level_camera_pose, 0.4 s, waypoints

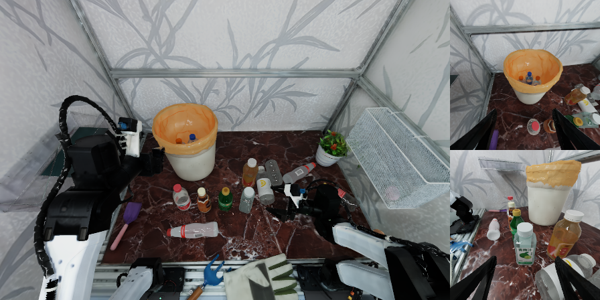R 179 644 293, -93 16 34, 34 0 94, 85. L -225 401 334, 9 43 90, 99 0 -10, 80. Camera 795, 0 77 64, 100 0 0
R545661323407516534534500594085 L444600334509543590599500490080

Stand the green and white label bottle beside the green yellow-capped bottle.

done
